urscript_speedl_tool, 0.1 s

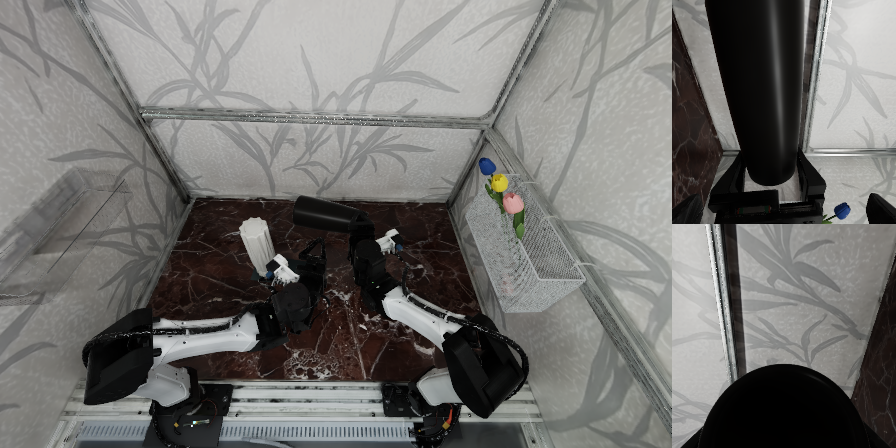R 83 610 497, -4 7 100, 4 100 -7, 74. L -24 591 382, 24 0 97, -1 -100 0, 93. Camera 865, 2 78 63, 100 -3 0

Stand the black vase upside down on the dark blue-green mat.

speedl(in_tool([0.002, -0.004, 0.006, 0.00, 0.00, 0.00]), a=5) # right
rq_move(117) # right
speedl(in_tool([0.000, 0.000, 0.000, 0.00, 0.00, 0.00]), a=5) # left
rq_move(0) # left
